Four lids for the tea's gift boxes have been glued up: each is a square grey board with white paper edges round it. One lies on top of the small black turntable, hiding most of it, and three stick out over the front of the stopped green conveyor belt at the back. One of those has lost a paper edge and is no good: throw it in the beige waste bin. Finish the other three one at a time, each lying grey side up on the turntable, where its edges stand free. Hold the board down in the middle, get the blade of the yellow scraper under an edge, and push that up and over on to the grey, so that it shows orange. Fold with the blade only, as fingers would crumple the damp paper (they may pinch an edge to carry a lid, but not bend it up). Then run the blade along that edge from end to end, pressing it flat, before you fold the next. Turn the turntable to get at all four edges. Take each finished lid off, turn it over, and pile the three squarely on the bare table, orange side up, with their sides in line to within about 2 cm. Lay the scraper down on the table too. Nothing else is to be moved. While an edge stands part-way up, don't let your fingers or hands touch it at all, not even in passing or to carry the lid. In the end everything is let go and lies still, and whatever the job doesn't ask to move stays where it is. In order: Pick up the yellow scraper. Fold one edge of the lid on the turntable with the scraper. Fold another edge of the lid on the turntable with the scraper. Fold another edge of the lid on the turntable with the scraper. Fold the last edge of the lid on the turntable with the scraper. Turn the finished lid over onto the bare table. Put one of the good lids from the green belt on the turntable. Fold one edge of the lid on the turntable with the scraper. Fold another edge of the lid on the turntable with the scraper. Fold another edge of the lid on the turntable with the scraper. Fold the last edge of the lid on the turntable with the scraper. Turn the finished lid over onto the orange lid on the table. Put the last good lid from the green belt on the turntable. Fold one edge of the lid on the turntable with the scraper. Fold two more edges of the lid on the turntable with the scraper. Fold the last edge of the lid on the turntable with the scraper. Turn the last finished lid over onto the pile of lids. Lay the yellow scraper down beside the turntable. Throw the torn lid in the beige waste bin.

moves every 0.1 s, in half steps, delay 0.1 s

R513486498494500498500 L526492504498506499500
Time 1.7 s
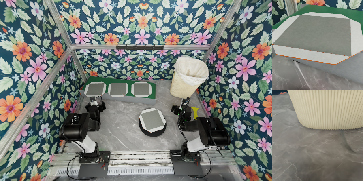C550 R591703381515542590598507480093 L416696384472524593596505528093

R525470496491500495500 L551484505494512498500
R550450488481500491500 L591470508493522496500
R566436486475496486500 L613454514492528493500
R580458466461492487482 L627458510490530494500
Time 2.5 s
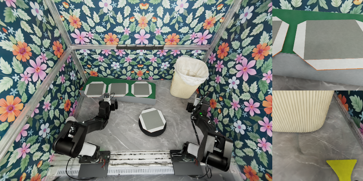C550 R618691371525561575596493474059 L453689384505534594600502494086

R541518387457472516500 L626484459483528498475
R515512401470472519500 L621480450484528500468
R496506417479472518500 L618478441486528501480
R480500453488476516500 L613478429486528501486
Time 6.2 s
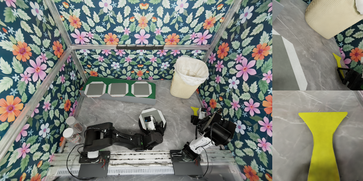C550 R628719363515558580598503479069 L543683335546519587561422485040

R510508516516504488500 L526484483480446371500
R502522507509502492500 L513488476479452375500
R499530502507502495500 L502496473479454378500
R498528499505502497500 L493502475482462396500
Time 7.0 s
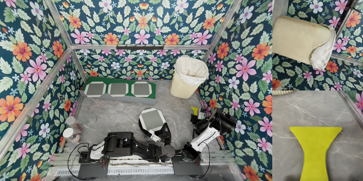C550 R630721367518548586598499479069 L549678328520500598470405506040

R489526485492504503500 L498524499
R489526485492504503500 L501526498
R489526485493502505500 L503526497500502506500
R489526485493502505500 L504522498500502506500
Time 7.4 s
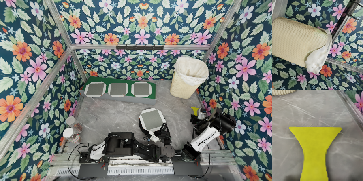C550 R630721367519547586598498479069 L549679328517500599465407506040

R489526485492502506500 L503516497500502506500
R491524486491502508500 L501508498
R489524488491500508500 L501504498
R489524488491500508500
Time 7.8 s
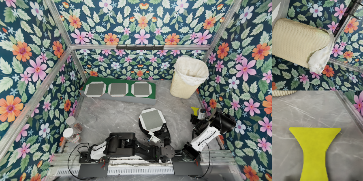C550 R630721367520546586598498478069 L549680328517500599466406506040

R489522488492500506500
R491520489492500506500
R492518491492500506500
R494518492493500505500
R494518492493500505500
R494518492493500505500
R494518492493500505500
R494518492493500505500
R494518492493500505500
R494518492493500505500
R494518492493500505500
R494518492493500505500
R494518492493500505500
R494518492493500505460
R494518492493500505460
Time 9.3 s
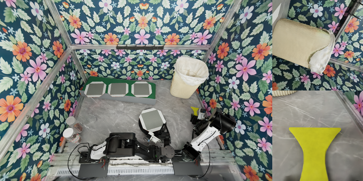C550 R628721368517546587598499481052 L549680328517500599467406506040

R505516488493504502460
R517518483490510502465
R517518483490510502466
R517518483490510502466
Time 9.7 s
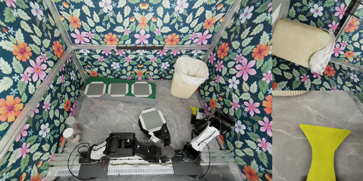C550 R626721368515546587599500484035 L549680328517500598467406506040

R517502483490510502490
R516486482490510502490
R516460482490510502490
R515436486495510503490
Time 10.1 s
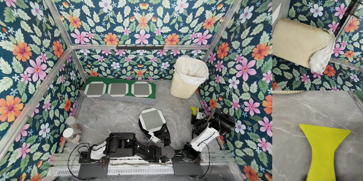C550 R626721367515549586599499483035 L549680328517500598467406506040

R515410495500508500490
R517390505507506498490
R522368517514502493490
R527352527519500490490
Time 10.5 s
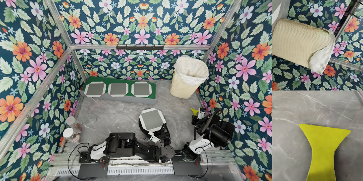C550 R624714362515560579598503479035 L549680328517500598467406506040

R512352532516490485490
R495360533512480484490
R464374535503458481490
R437384538496440478490
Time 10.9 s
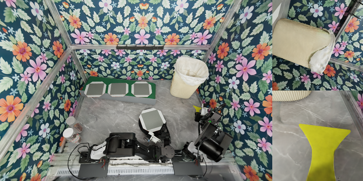C550 R624703362513563577598502482035 L549680328517500598467406506040

R409394534494422476490
R394398524494412476490
R386402509497406479490
R382402501502404480490
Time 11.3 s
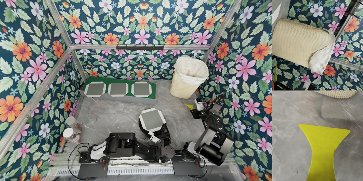C550 R608694363486576564597499523035 L549680328517500598467406506040

R380406488506402487490
R379414477508402491490
R382418465513402498490
R381416457516402503490
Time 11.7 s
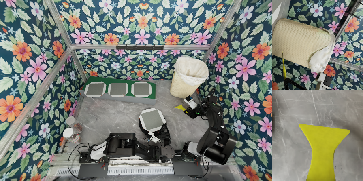C550 R592688358464582545579501561035 L549680328517500598467406506040

R386416451520404507490
R389416445521408513490
R407422451524422515490
R424430460525434517490
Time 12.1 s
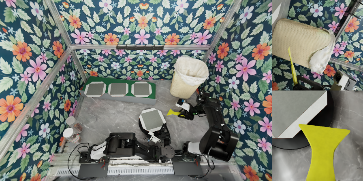C550 R573681345443581514536509593035 L549680328517500598467406506040

R454442486528460514490
R472450510529478512490
R486456528530492511490
R490458536530496508490
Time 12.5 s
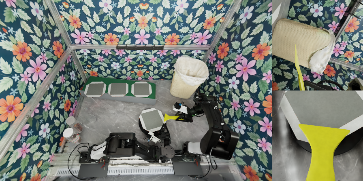C550 R569679339438578503519512597035 L549680328517500598467406506040

R493460539532500506490
R494460540532500506490
R495466536529500507490
R496476529523502504490
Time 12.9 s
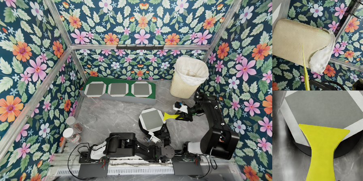C550 R568676342436576507518506598035 L549680328517500598467406506040

R498486520514502502490
R501494511508502499490
R503498505
R502502501
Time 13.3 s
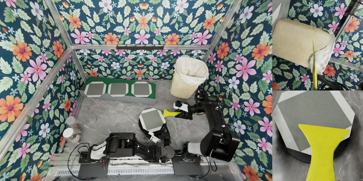C550 R568674344435575513518499598035 L549680328517500598467406506040

hold
hold
hold
hold
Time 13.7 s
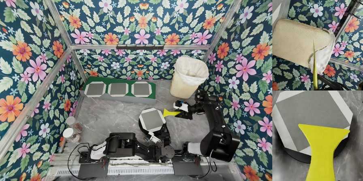C550 R568674344435575513518498598035 L549680328517500598467406506040

L504498511
L506498524501502498500
L511498542503504500500
L517496557504506498500
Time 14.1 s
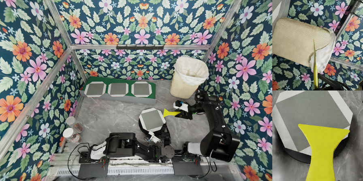C550 R568674344435575513519499598035 L550680328519500598467406506040

L518498574504508498493
L522492578505508497493
L527488572505510497494
L531484567505512494500
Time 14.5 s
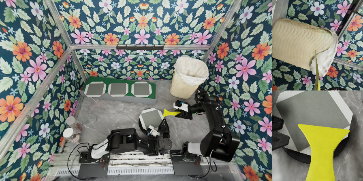C550 R568674344435575513519499598035 L551682340521499598469405506033

L531482556505512494500
L526482549505510494500
L520484531502506494500
L515484516502504494500
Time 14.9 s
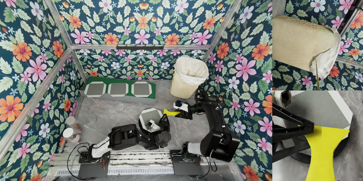C550 R568674344435575513519499598035 L553682348525498597469405506032

L512484508502504494500
L509486508
L506486508
L506488508
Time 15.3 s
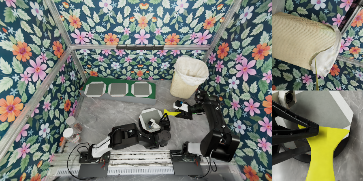C550 R568674344436575513519499598035 L554681348526498596469405506032

L503488508
L502490507
L499496504
hold
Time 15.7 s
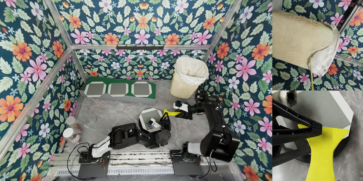C550 R568674344436575513519499598035 L555680349526496596467406505032

hold
hold
L500500500500500500468
L500500500500500500468
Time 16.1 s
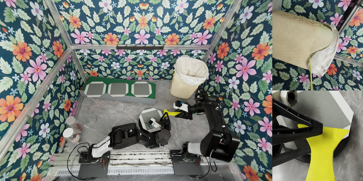C550 R568674344436575513519499598035 L555680349526496596467406505013

L500500500500500500487
hold
hold
hold
R501502498497500500528
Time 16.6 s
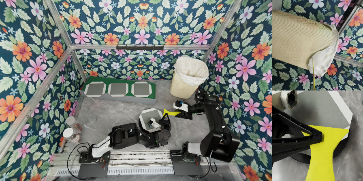C550 R568674344435575514518498598035 L555680349526496596467406505004

R501502498497500500528
R501502498497500500525
hold
hold
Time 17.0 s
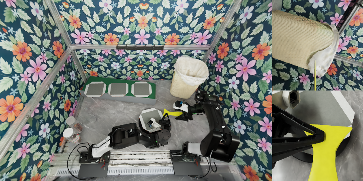C550 R568674343436576512518499598061 L555680349526496596467406505003

R502500504
R499498504489512509500
R499498504480522517500
R496498505464538529500
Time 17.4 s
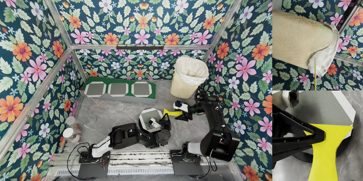C550 R568674344435575511520502598061 L555680349526496596467406505003

R495496503450552542500
R490494502441562552500
R487492502436568555500
R485488505433570558500
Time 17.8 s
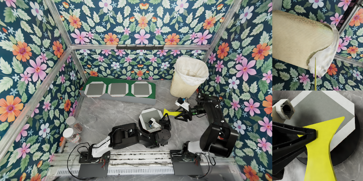C550 R568676343426567511540531586061 L555680349526496596467406505003

R485484508432572560500
R488484511433574561500
R491484513433576561500
R493482517436574558496
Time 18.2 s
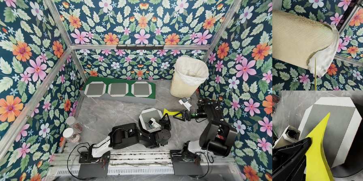C550 R566677342415549519552574543061 L555680349526496596467406505003

R497478521443570553500
R499478523453562547500
R501480523462554541500
R504482522478536528500
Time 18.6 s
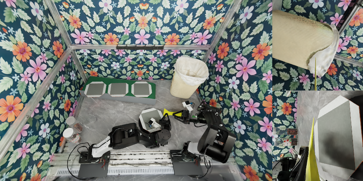C550 R564677342414539533541591501058 L555680349526496596467406505003

R507482522493522517500
R508484521502510510500
R505486515508506507500
R505486512510504504500
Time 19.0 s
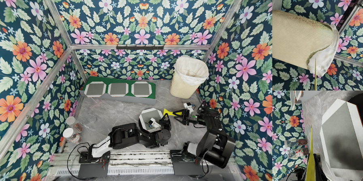C550 R565676343414536537536593491058 L555680349526496596467406505003

R505488512511504502500
R504490511510502501500
R502492507508500499500
R500494503
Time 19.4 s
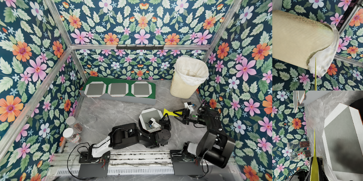C550 R565675345414534539534594493058 L555680349526496596467406505003

R500496500
hold
hold
hold
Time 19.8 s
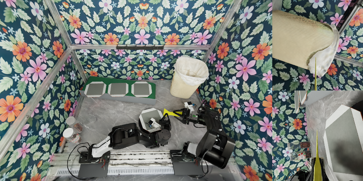C550 R565674345414533540534594494058 L555680349526496596467406505003

hold
R500500500500500500460
R500500500500500500460
R500500500500500500461
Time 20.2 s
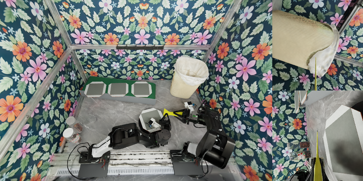C550 R565674345414533540534594495029 L555680349526496596467406505003

R500500500500500500482
R500500500500500500494
R500500500500500500494
R500500500500500500494
L500500500499498502532
L500500500500498500532
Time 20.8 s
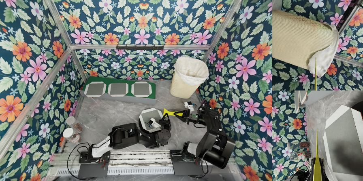C550 R565674345414533540534594495007 L555680349526496596467406505007

L500500500500498500523
hold
hold
hold
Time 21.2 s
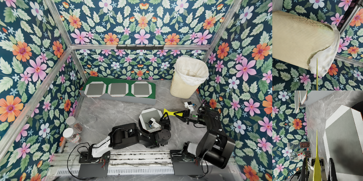C550 R565674345414533540534594495007 L555680349526496596467406505034

hold
L496500486
L493502472
L484504451
L480506429
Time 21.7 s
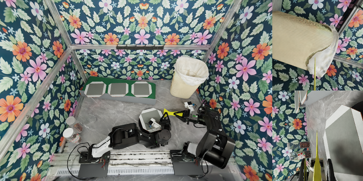C550 R565674345414533540534594495007 L555680348525496597466406505034

R518506489498498499494 L475506428502502510500
R534514479 L473496439505504515500
R560526462498492493494 L480486480512508535500
R569536443500486484494 L488484511519514554500
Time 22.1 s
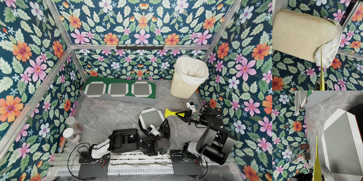C550 R572676345416533543534594494007 L553683336529497596475403505034

R566540428507480474494 L498486541528524578500
R557542420511476467494 L505492561533532596500
R522550426494476489494 L507498568537540610486
R496558435474478517494 L511504560539546616486
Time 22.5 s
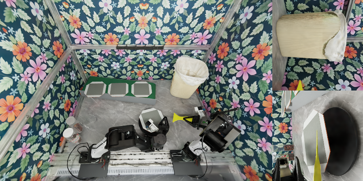C550 R585683337422543546548588500007 L551682346538499592514401493029

R468562448470484525494 L509510545542552619478
R455560458479492518494 L505516537543558620486
R466536472489494506494 L492522527545562619486
R480520483493496502494 L484524521546566617494
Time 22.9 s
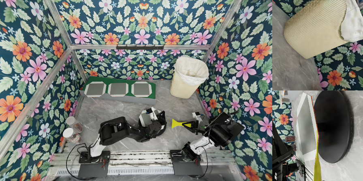C550 R581692332416538539539592493007 L550682355553507584555421472003

R492508491493496499494 L472526507548574612500
R491504489492496503494 L464528498550578607500
R488500489490496505494 L458538487545580598500
R486500488490496505494 L459544480540578588500
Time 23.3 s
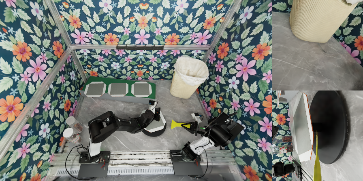C550 R581693332417539539541591495007 L543682362568523570573465441000

R486500488490496505494 L467558474526566571500
R489498488490498505494 L474570472514554557500
R492498491495498503494 L483570474503538540500
R494496495 L489562479498524527500
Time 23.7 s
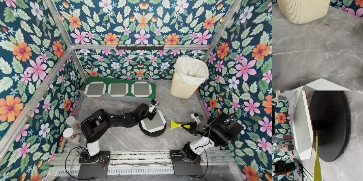C550 R580694331416540537540591492007 L538689362575542552558498419000

R495496496 L493542486497514516500
R497496497 L496532489498510509500
L489538488495508512500
L483548485491506516500
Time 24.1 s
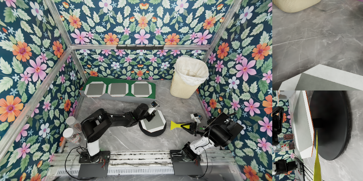C550 R580693331416539536539592491007 L537692361574546549554501416000

L472568481485504524500
L464582477481502528500
L464582477481502528500
L463580478482502527500
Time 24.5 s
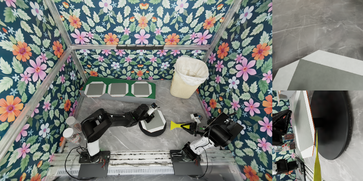C550 R580693331415539536539592491007 L534699358570556545554501416000

L472564483486502519500
L479548487491502513500
L484534491493502508500
L485534492493502508500
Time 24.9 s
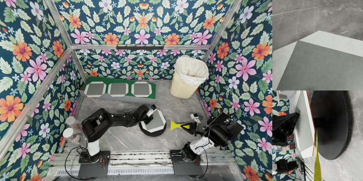C550 R580693331415539536539592491007 L532703357567561543553501415000

L485534492493502508500
L485534492493502508500
L485532492493502508500
L485532492495500509500
L485532492495500509500
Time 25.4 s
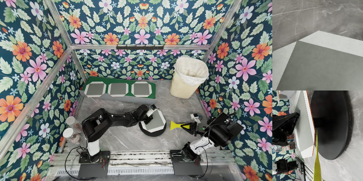C550 R580693331415539536539592491007 L532703357568560542552501415000

L485532492495500509500
L485530492494500510500
L485530492494498510500
L487528491492498509500
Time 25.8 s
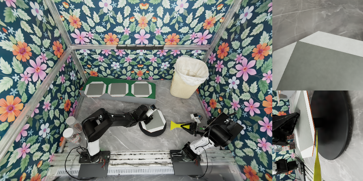C550 R580693331415539536539592491007 L532703357569559542552501414000

L488528492492498509500
L488528492492498509500
L488528492492498509500
L488528492492498509500
L488528492492498509500
L488528492492498509500
L488528492492498509500
L488528492492498509500
L488528492492498509500
R495498506 L492526493493498508500
R491496511500500503494 L497524495493498508500
R483492517 L503522497495498506500
R478490526500502506494 L508520499495498506500
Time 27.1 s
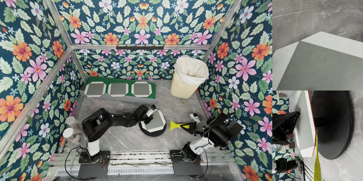C550 R578693331415539535539592492007 L533703357569559542551501414000

R475488529502504507494 L513518501495498506500
R477488533503506508494 L516518500496498507500
R482490532503508508494 L513518501496496507500
R486492531502508507494 L511518499496496507500
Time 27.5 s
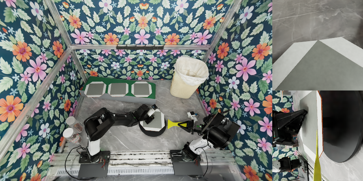C550 R574691334413536533536593493007 L536703358570558541550500414000

R495494524502508504494 L506518500496496507500
R498496520502508504494 L500518500496494507500
R502498515503506503494 L497518500496494507500
R502500513 L496518499496494507500
